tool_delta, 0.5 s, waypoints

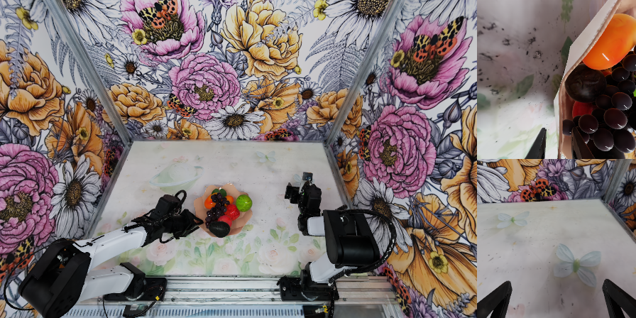R 289 802 520, 9 37 93, 100 -1 -9, 94. L -147 833 352, 63 71 31, 61 -70 37, 27. Camera 893, 1 77 64, 100 -2 0

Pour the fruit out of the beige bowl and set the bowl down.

R500500500 L509507505497504501473
